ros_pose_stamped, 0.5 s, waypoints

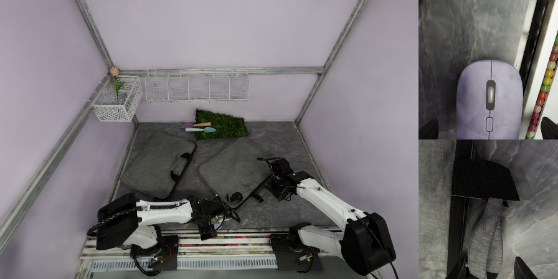R 222 -237 62, 27 7 -96, -65 -72 -23, 42. L 79 68 26, 3 -22 -98, -99 -17 1, 91. Camera -119 72 875, 64 -1 -77, -2 -100 0
right_pose: {position: {x: 0.2221, y: -0.2375, z: 0.0624}, orientation: {x: -0.921, y: 0.362, z: -0.114, w: 0.083}}
right_gripper: {position: 0.0419}
left_pose: {position: {x: 0.0789, y: 0.0677, z: 0.0264}, orientation: {x: 0.761, y: -0.639, z: 0.082, w: 0.075}}
left_gripper: {position: 0.0907}

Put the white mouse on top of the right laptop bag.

right_pose: {position: {x: 0.2217, y: -0.2364, z: 0.0800}, orientation: {x: -0.923, y: 0.354, z: -0.117, w: 0.091}}
right_gripper: {position: 0.0425}
left_pose: {position: {x: 0.0806, y: 0.0652, z: 0.0168}, orientation: {x: 0.765, y: -0.635, z: 0.087, w: 0.072}}
left_gripper: {position: 0.0909}
